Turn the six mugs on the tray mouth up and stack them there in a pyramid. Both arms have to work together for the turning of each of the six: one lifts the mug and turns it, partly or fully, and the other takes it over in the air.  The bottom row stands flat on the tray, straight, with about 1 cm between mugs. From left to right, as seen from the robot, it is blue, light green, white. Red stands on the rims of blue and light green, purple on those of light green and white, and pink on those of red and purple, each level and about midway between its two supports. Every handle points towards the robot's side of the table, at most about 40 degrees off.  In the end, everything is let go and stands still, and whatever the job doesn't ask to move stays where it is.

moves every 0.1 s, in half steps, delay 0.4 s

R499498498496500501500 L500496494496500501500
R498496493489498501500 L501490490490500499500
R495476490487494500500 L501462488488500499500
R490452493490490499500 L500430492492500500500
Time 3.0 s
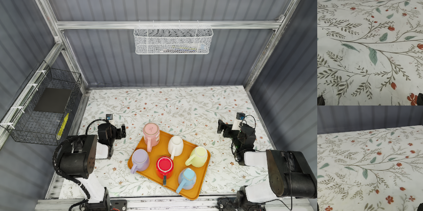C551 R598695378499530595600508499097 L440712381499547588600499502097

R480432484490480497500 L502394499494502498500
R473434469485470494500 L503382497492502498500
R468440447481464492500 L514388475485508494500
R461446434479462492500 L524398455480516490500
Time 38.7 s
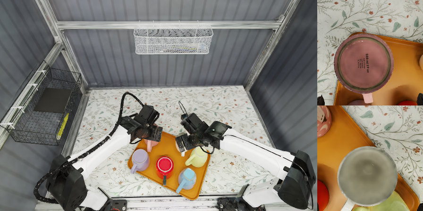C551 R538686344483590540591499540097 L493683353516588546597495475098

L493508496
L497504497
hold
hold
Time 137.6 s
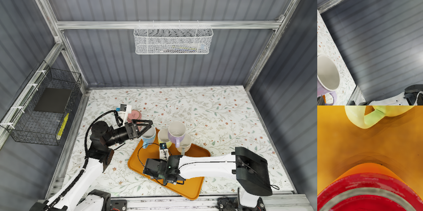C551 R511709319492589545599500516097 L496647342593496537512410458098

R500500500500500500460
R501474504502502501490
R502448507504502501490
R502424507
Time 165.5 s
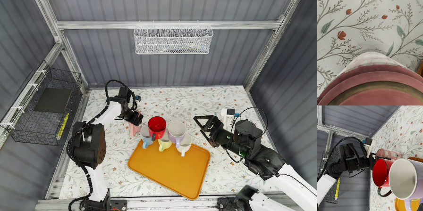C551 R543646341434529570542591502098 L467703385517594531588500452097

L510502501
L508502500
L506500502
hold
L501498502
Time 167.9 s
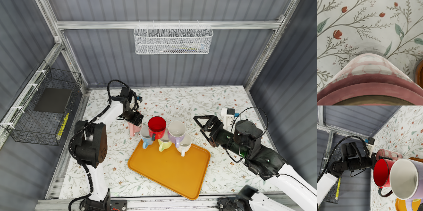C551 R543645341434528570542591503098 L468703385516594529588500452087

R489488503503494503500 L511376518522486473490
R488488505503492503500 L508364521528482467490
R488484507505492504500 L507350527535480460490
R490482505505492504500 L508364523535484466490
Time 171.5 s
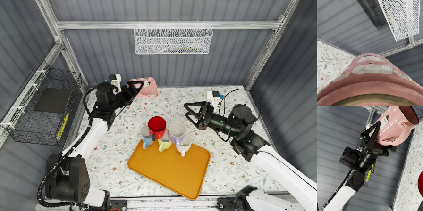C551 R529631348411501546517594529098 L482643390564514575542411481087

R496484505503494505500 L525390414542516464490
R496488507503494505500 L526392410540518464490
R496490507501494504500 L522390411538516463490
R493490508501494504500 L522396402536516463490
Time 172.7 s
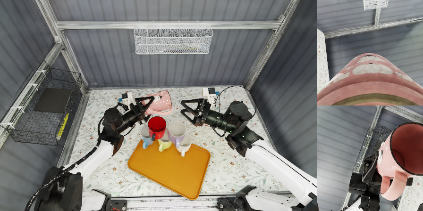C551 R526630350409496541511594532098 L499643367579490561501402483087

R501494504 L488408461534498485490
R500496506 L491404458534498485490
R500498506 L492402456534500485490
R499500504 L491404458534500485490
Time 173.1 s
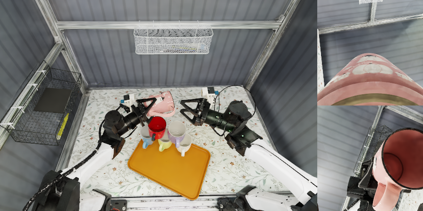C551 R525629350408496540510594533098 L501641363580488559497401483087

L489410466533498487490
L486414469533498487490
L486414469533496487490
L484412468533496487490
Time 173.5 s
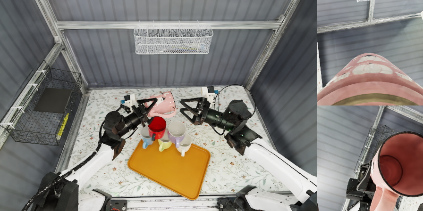C551 R525629351408495539509594533098 L502640362580487559497402482087

L484412468533496487490
L486418471531498486490
L490434478526498489490
L495454488521500492490
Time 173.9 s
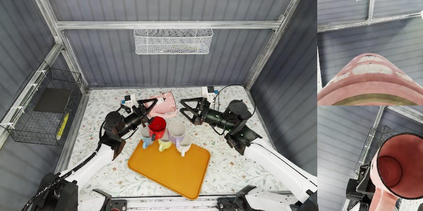C551 R525629351408495539509594533098 L503640361580486558496402482087

L497470495514500494490
L499480498509500496490
L498488499505500497490
L499496502
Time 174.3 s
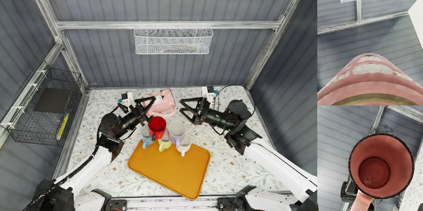C551 R525629351408495539509594533098 L501632358579478557493404473087

hold
L501502504
L501502504
L501504504
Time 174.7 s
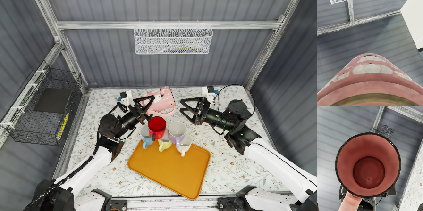C551 R525629351408495539509594533098 L501629357578473556491406468087

L501506504
L501508504
L501508502
L502504501
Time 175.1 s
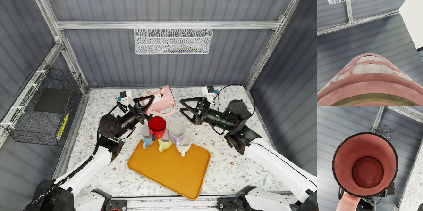C551 R525629351408495539509594533098 L501628357578472556490406467087

hold
hold
R487496509498502499500 L499502502
R475494516497504497500 L500500500
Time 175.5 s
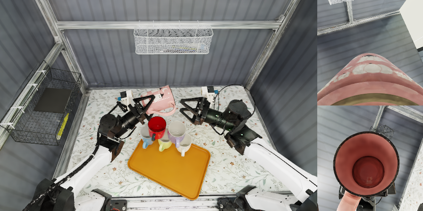C551 R525629351408495539509594533098 L501628357578473556490406468087

R456492521495504496500
R445494524495504496500
R460504517495504496500
R465510521497506497500
R467510520497506497500
R468504516 L499496498
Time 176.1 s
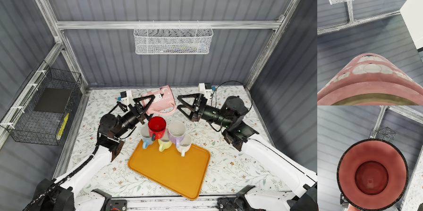C551 R521626353408495539508594533098 L501628357578473556490406469087

R471502514 L499496498
R476502512 L499496498
R476502512 L501496498
R481506507
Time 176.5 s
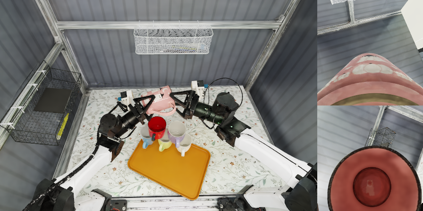C551 R514626356408496539509594531098 L501629357578474556491405469087

R484504506
R482502505
R479500506502500499500
R479502506
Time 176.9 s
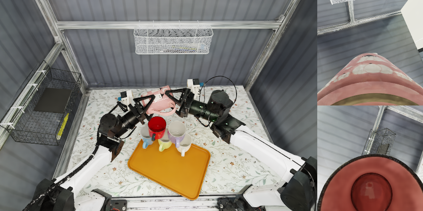C551 R511626358408496540510595531098 L501629357578474556490405469087

R482504505
R485502500
R488500497
R492500498
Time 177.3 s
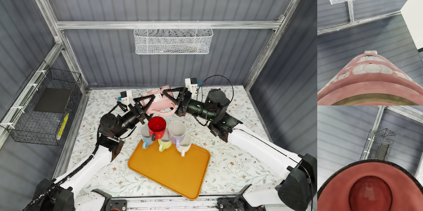C551 R509626360408497540510595531098 L501628357578474556490405469087

R494500498
R494502498
R494500498
R494500498
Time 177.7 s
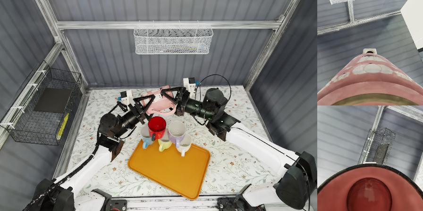C551 R508626360408497539510595530098 L501628357578474556490405469087

hold
hold
hold
hold
hold
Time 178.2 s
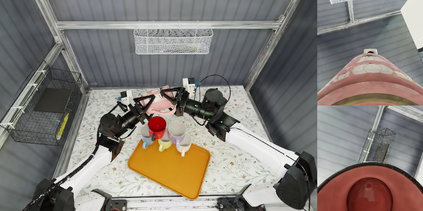C551 R507626360408497539510595531098 L501628357578474556490405469087

hold
R500500500498500499460
R500500500498500499460
R501500498500498500460
R501500498500498500460
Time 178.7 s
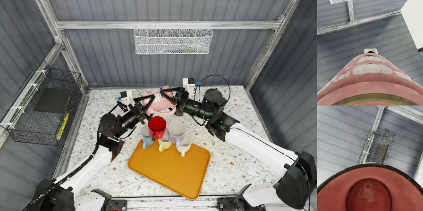C551 R507626360408497540511594532098 L501628357578474556490405469087

R501500498500498500460
R504470493508500507490 L503526505492500506490
R508440488517500513490 L507552510483502510490
R511418484524500519490 L509572513476502512490
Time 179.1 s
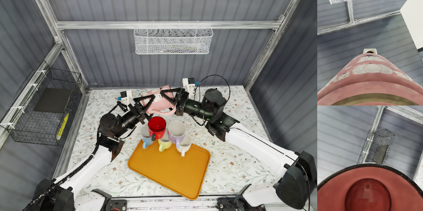C551 R507627360408497540511594531087 L501628357578473556490406469087

R511420484524500519490 L509570513476502512514
R511420484524500519490 L509570513476502512511
R511420484524500519490 L509570513476502512510
R511420484522500519490 L510572515476502512500
R512420487522500519490 L510574515473502513500
R512420487522500519490 L510572517476502512500
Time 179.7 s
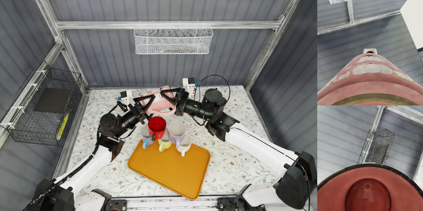C551 R507627360408497540511594532087 L501628357578473556490406469092

R510422486522500519490 L498570506476502510500
R510426486522500519490 L490566493479504508500
R514436489521500508490 L467578476476506510500
R516444494521500500490 L450588465472506509500
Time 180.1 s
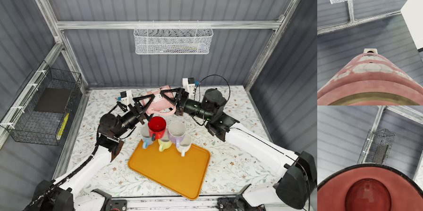C551 R507627360408497540511594532087 L501628357578474556490405469097

R516446494519500499490 L461584476472506509500
R516454494519500493490 L463590477466504511500
R518464497517502484490 L459598476460500515500
R518470497516502482490 L456604473456498514500
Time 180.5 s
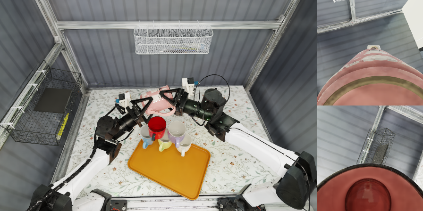C551 R506626359408498539512593534087 L498631354579475555491405470097

R515480498517500472490 L464594460460494517500
R513510500513502456490 L476576447469494520500
R511540505506504443490 L485558435479494521500
R507562510504506437490 L488552434486494521500
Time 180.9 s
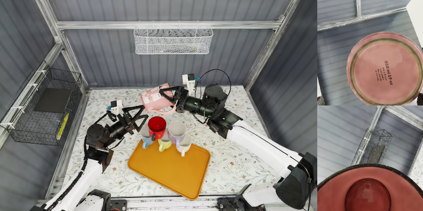C551 R507624360408502540518591538087 L491635349581479556494404473098

R503584518499510431490 L491554445487496517500
R498604520496510428490 L491552454488496513500
R497614516495510426490 L487548471490494507500
R503610511495510426490 L485536479494494505500
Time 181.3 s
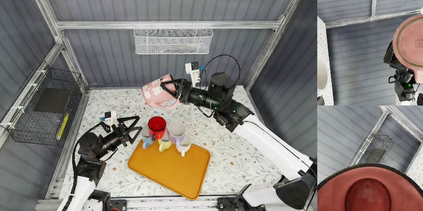C551 R509612358409504541527582551087 L486641340579491560501401484098

R508608507497510426490 L488526490497494503500
R513608504497510426490 L492522498497496503500
R516614501495510424490 L494520505495496503500
R519618499495508424490 L496520507495496503500
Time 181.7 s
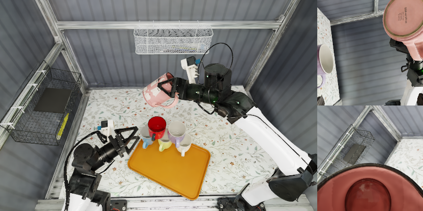C551 R509613360416526547551566554087 L484644328580494560506402483098

R520620497493508423490 L496518505
R523620494493508423490 L496516505
R523610492493506429490 L496514505
R526602491494504436490 L497508503
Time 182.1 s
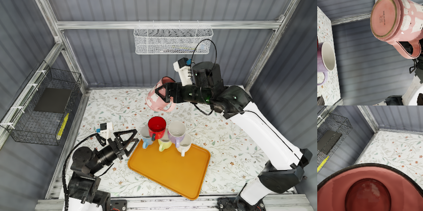C551 R509618360428546553570547554087 L484644327579495561507402483098

R528596491494504442490 L497502503
R527588493495504446490
R524578497493504454490
R521574498493504458490
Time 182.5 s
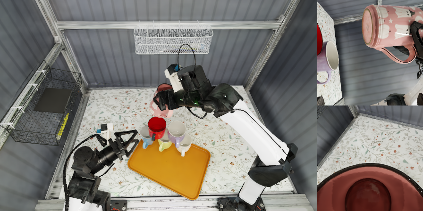C551 R508627359444561556581525553087 L483647327579497561508401485098

R520572497493502458490
R518570495493502460490
R516572494492502464490
R516574494491502468490
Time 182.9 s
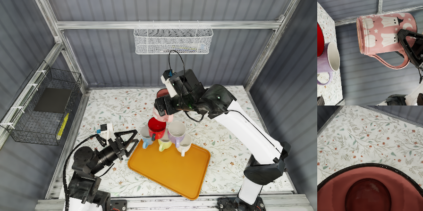C551 R510631357454568557584513553087 L483647328578497562508401485098

R518574495490502470490
R518574497487502471490
R518570497489500472490
R518564497489500474490
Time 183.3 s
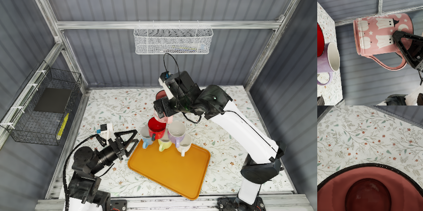C551 R509633357459570558585506553087 L483647328578497562508401485098

R518564497489502474490
R518564497489502474490
R518564497488502476490
R516560496490502476490
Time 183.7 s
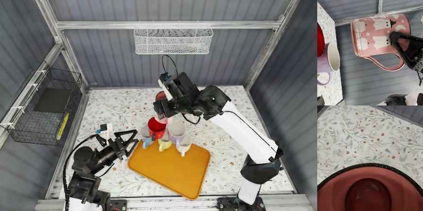C551 R509634357460571558585504553087 L483647328578497562508401485098

R512548495491500481490
R507526498495500488490
R504508499
hold
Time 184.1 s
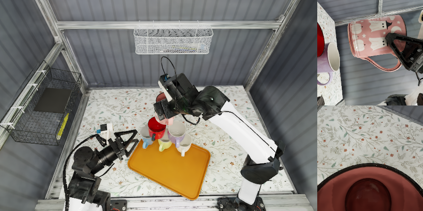C551 R510636357462572558585502552087 L483647328578497562508401485098

R502496499
R501496498
R501496498
R501496498
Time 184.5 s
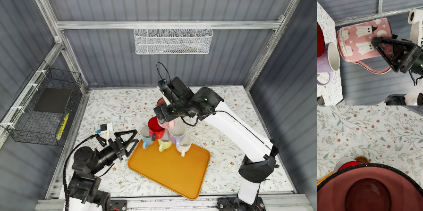C551 R512642356469578555585497552087 L483647328578497562508401485098

R501496498
R501496498
R500494500
R502494501
R500494500
R499496502503500505490
R495498503506502508490
R497506503506502508490
R498500501509502511490
R498494501509500511490
R498488501511500514490
R494482505509502513490
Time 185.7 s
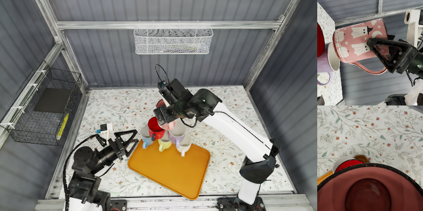C551 R511646356470579554585496553087 L483647328578497562508401485098

R494484505507502510490
R496488505508502509490
R498492501506500508490
R502494501505500506490
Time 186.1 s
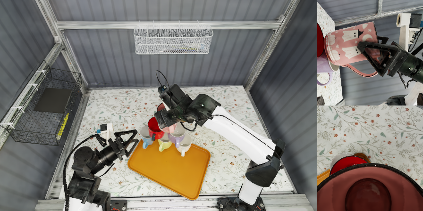C551 R512650356470578555585496553087 L483647328578497562508401485098

R502488501504500507490
R500482500506500508490
R500478500506500508490
R499478502504500507490
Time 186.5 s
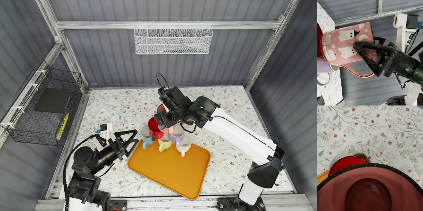C551 R512652356470578555585496552087 L483647328578497562508401485098

R499478502504500507490
R499478502504500507490
R499478502504500507490
R499480502504500507490
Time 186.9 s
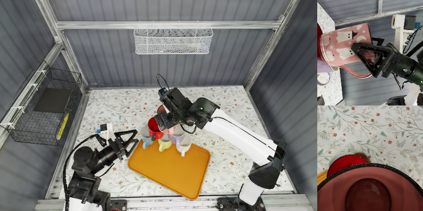C551 R512653356470578555585496552087 L483647328578497562508401485098

R499482502505500506490
R499488502
hold
hold
R499504502
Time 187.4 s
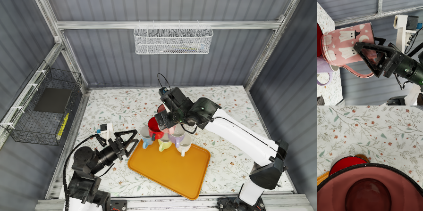C551 R512651356468576556585497552087 L483647328578497562508401485098

hold
R499504502
R500504500
R500504500
R500504500
R500504500
R500504500
R497516503497502497490
R494526505495502494490
R492532506493502494490
R491540508492500491490
R491538508494500492490
R492536506494500492490
R493530504495500494490
R494526507495500494490
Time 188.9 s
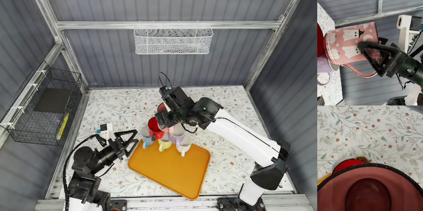C551 R512650356467575557585497552087 L483647328578497562508401485098

R494526507495502494514
R494524505495500494511
R495520503495500494510
R501526498492500491500
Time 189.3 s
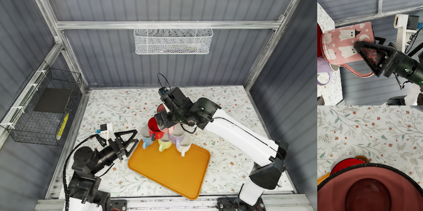C551 R512651356468576556585497552087 L483647328578497562508401485098

R504530493491500489500
R509526492490500491500
R520508481492500491500
R525490472494500492500
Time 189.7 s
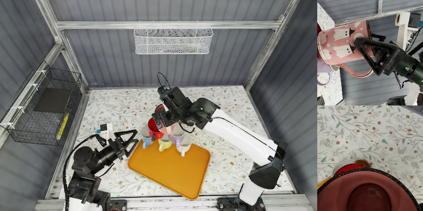C551 R510651357466574558585498552097 L483647328578497562508401485098

R528468462495500494500
R531450457
R530438453499502502500
R531434451501502502500
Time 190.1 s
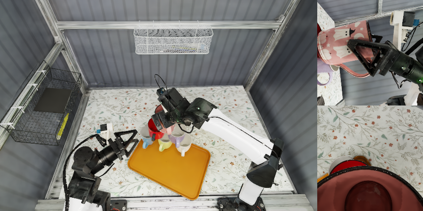C551 R511654357470577556585496552097 L483647328578497562508401485098

R532428453508500507500
R533428458512500510500
R530444467510500509500
R528452475508500507500
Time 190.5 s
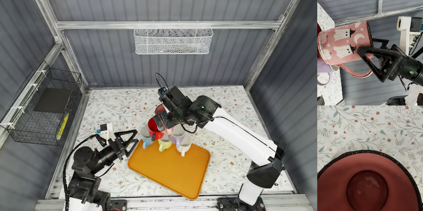C551 R513649353471579555585494553097 L483647328578497562508401485098

R525464480507500504500
R521468479507498504500
R521464479507498506500
R523464480507498506500
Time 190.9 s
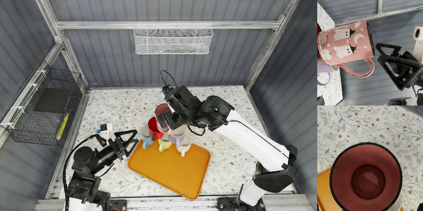C551 R516640348468575558584495553097 L483647328578497562508401485098

R520468481505498504500
R516472482505498504500
R514470481505498504500
R514470481505498506500
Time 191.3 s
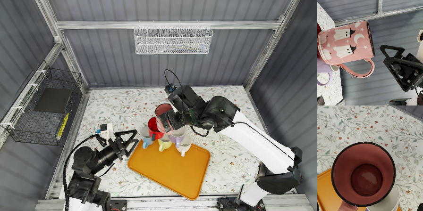C551 R517637347467573560585495553097 L483647328578497562508401485098

R513470483505498506500
R515474486503498505500
R512476487
R510480486
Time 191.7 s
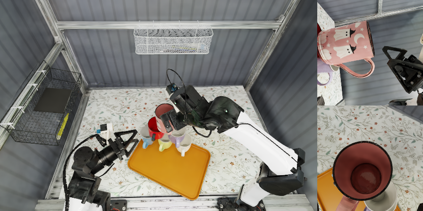C551 R518635346467573560584495553097 L483647328578497562508401485098

R510482488
R510484488
R510484488
R507488492
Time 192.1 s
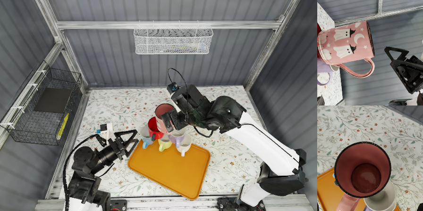C551 R519634345466572561584495553097 L483647328578497562508401485098

R502494494
hold
R496504501
R498504501
